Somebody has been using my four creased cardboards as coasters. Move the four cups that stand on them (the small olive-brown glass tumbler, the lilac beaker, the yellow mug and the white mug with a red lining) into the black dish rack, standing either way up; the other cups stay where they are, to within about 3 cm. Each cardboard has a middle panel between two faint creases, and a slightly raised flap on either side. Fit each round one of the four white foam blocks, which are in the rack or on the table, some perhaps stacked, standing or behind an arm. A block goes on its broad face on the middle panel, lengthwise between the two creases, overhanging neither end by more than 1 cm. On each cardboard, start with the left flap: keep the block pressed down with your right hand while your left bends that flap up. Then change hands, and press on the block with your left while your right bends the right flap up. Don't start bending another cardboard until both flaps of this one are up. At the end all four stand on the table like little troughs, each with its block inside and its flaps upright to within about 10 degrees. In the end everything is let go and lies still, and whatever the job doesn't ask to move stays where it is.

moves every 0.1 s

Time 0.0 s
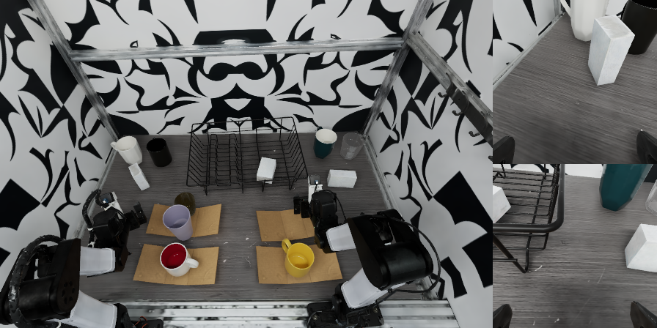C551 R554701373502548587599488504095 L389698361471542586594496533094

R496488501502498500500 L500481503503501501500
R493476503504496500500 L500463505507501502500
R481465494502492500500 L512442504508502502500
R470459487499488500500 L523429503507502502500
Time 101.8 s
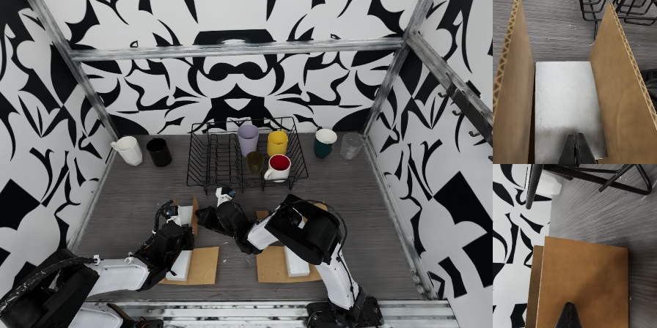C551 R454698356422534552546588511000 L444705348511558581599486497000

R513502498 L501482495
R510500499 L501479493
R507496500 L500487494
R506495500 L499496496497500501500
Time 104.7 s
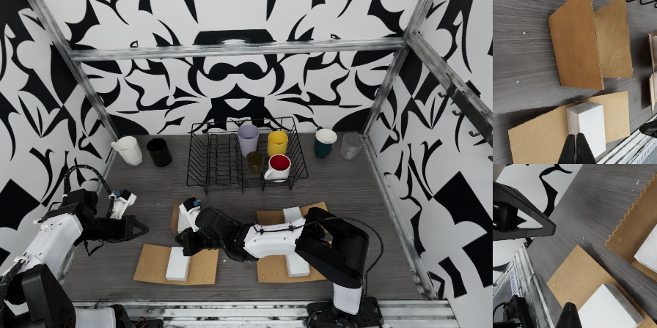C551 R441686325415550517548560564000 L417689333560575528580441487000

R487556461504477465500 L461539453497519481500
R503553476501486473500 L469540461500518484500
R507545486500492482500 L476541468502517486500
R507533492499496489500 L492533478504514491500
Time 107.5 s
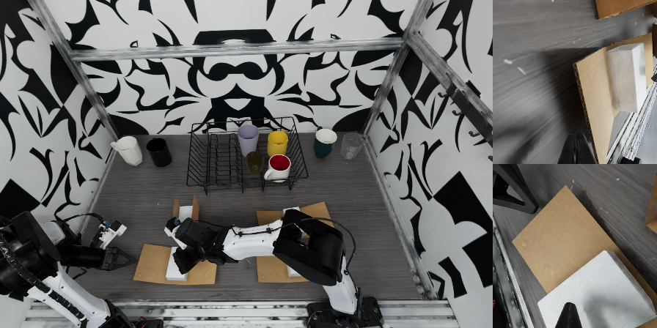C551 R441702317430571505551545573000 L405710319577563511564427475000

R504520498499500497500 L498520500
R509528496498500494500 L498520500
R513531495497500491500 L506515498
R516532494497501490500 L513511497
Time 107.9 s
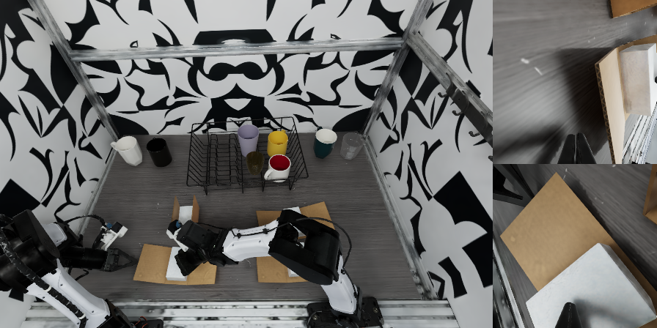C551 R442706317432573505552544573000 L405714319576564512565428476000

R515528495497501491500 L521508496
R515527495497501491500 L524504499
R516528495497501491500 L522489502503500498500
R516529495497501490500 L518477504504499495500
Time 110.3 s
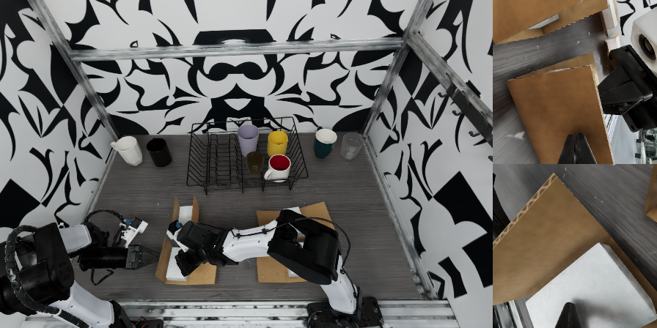C551 R441706317431573504552545573000 L429698318588545516548417472000

R497477501 L489500500
R497470501 L493501498
R497471501 L497501496498503501500
R496473501501500503500 L497502496497503501500
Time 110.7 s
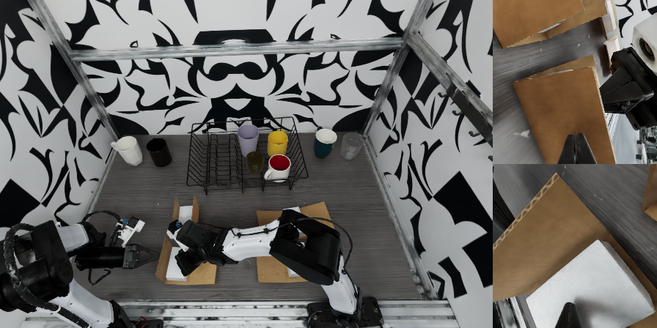C551 R442706317433574504553544573000 L428698319588545517547417472000

R494474502502500504500 L497502497497502501500
R493474502502500505500 L497503497497502502500
R493474502502500506500 L497502497498502501500
R492474502502500506500 L498502498
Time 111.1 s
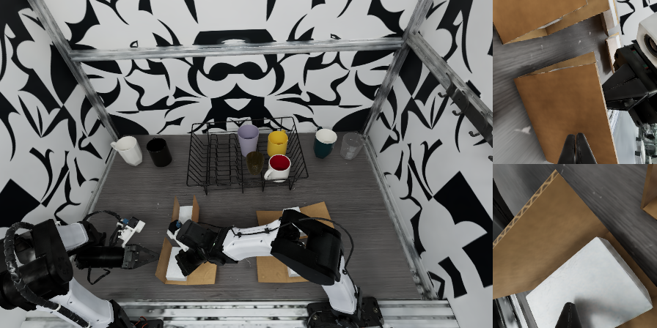C551 R443705316433574504553544573000 L427698318588546514548417472000

R492476503502500506500 L498501499
R493482502502500505500
R497492501
hold
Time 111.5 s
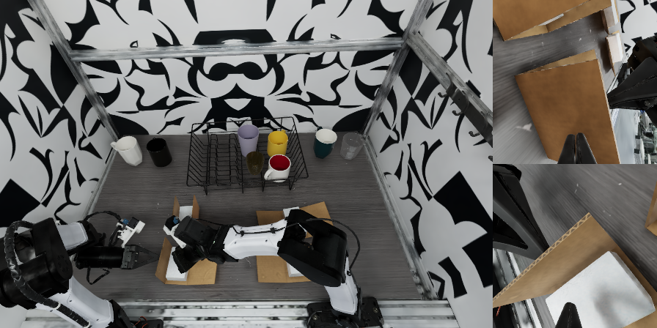C551 R441699317430571505551545573000 L427699318588546513548416472000

hold
hold
hold
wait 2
R500502500
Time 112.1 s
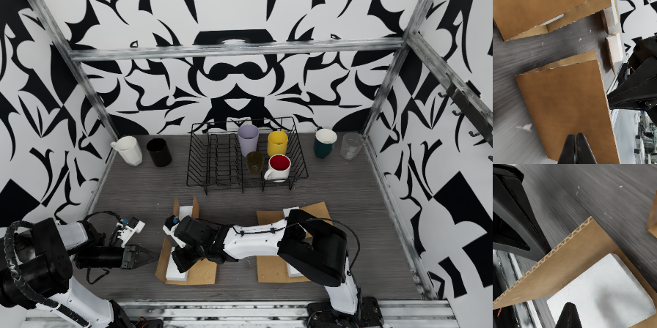C551 R440698317429571505550545574000 L427699318588546513548417472000

R501503500
R501503499
R501503499
R502494500503498501500 L493495502499498503500
R502484501506496504500 L487489504499497506500
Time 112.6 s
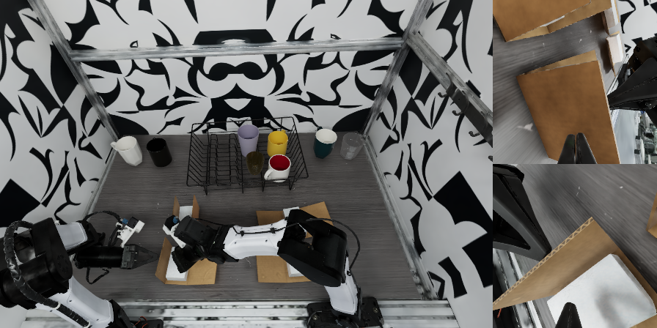C551 R441698317429570505550545574000 L426698319587546514549417473000

R520479499514490505500 L486483506498496513500
R536473498520485506500 L489479505497497518500
R556477498528479506500 L503471504493497523500
R565482500533475507500 L513466504488496526500
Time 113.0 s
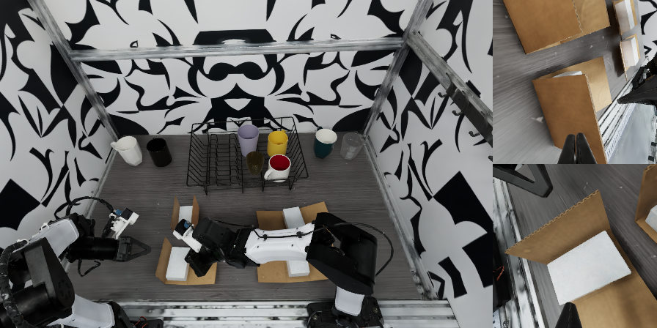C551 R454693314426567506537533587000 L424690322577562516564428473000

R567503501535474506500 L524466503485494528500
R562520499534474505500 L527470504484490529500
R544536499527477502500 L526489501487486529500
R529543500520480499500 L522504501491484530500
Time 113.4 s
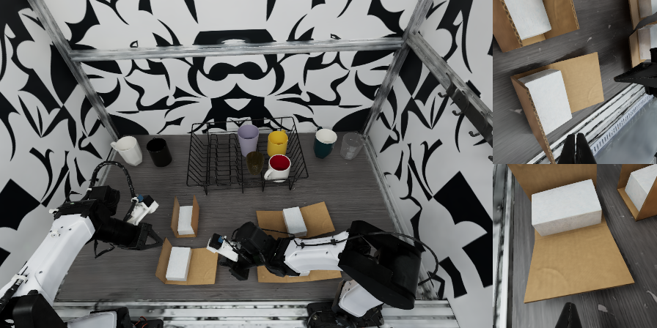C551 R477703314424565507517510598000 L436681321557582506581445478000

R508529502514486501500 L516523501497482531500
R498521503510490501500 L514535505502482531500
R495509503506494502500 L509539507505483529500
R496503503504496502500 L505535511506483527500
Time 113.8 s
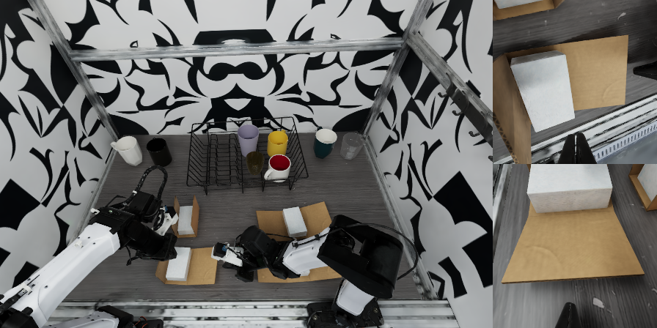C551 R478709314424564506508501600000 L443690315530595502594471484000

R498501502502497501500 L501529518508485519500
R500503501 L498528520508487513500
R501504500 L496527518508490507500
R501505501 L498525517508493504500
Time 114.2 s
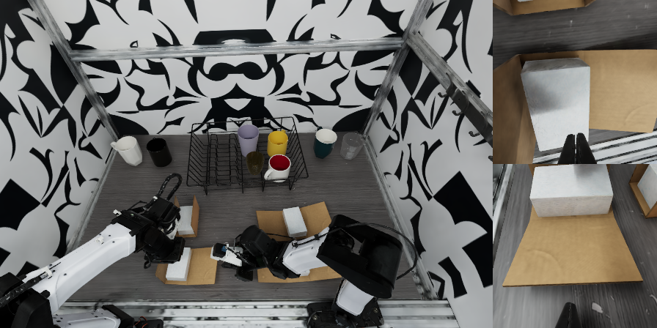C551 R477709314423563505507500600000 L443699317516599504598484492000

R501505501 L500516515508496501500
R501504501 L502508514508497500500
L503502513507498500500
L503501511506498500500
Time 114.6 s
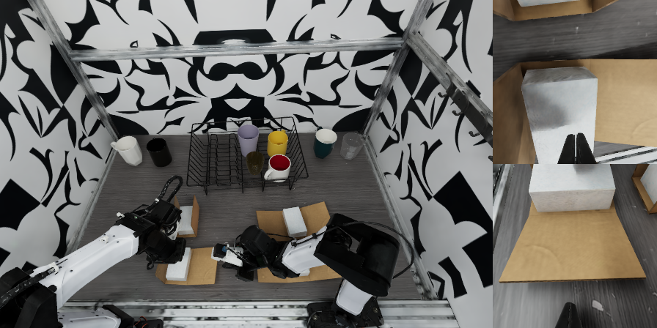C551 R477710314423564504506500600000 L443702318516599506599485493000

L502501509506498500500
L502501509506498500500
L501501507505498500500
L501500505503499500500
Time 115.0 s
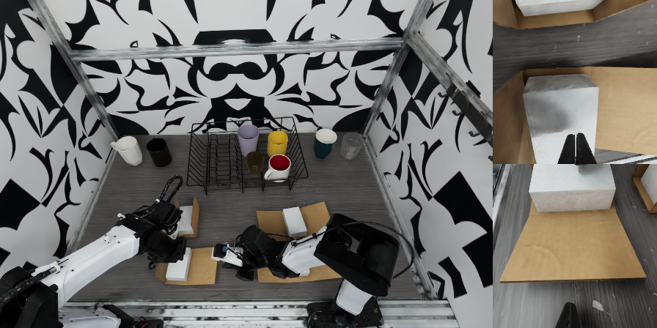C551 R477710314423564504506500600000 L443703320515598509599485494000

L501499503
hold
hold
hold
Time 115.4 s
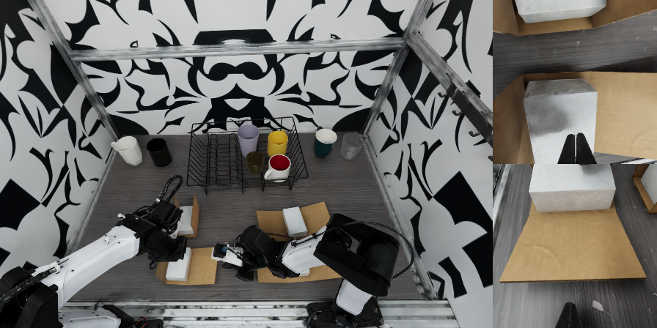C551 R477710314423564504506500600000 L443703321515598511599485495000

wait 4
R501509499499501499500 L498507500
R503518499498501498500 L496515500
R503520499 L495516498499501501500
R502515499 L496513497498501502500
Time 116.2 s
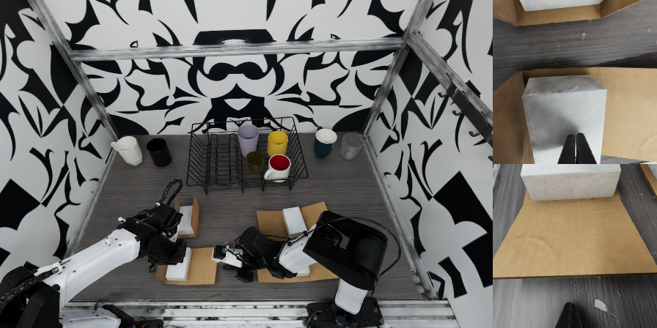C551 R477715314424565504506501600000 L442706319515598510599486495000

R495506500 L495510497497501502500
R492505499 L494510495496500503500
R487505499 L494510495496500503500
R484505500 L494509494496500503500
